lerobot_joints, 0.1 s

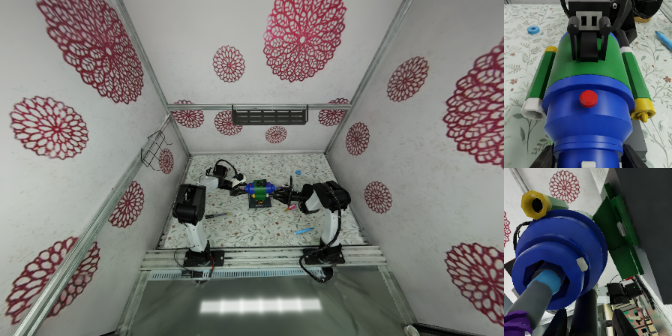R joints 10 121 32 84 -73 114, 309 -86 98, 12 99 -1, -43 4 -90, 34. L joints -9 108 65 -24 62 64, 350 96 110, 3 -91 -42, -100 -3 -1, 52. Camera -137 65 878, 65 -1 -76, -2 -100 0
{"right_j1.pos": 9.6, "right_j2.pos": 120.6, "right_j3.pos": 32.5, "right_j4.pos": 84.1, "right_j5.pos": -73.0, "right_j6.pos": 113.6, "right_grip.pos": 37, "left_j1.pos": -8.9, "left_j2.pos": 108.0, "left_j3.pos": 65.2, "left_j4.pos": -24.2, "left_j5.pos": 62.5, "left_j6.pos": 64.4, "left_grip.pos": 55}

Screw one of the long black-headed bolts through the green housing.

{"right_j1.pos": 9.1, "right_j2.pos": 120.2, "right_j3.pos": 32.5, "right_j4.pos": 85.9, "right_j5.pos": -74.8, "right_j6.pos": 108.1, "right_grip.pos": 37, "left_j1.pos": -8.9, "left_j2.pos": 108.0, "left_j3.pos": 65.2, "left_j4.pos": -24.2, "left_j5.pos": 62.5, "left_j6.pos": 64.4, "left_grip.pos": 11}
